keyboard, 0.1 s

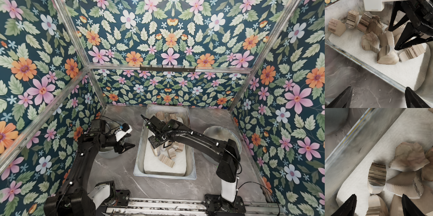R -23 682 383, -24 91 32, 80 0 59, 62. L -169 646 362, 74 57 35, 45 -4 -89, 72. Camera 865, 1 72 69, 100 -1 0

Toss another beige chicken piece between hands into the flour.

R> a1 f1 s4 e1
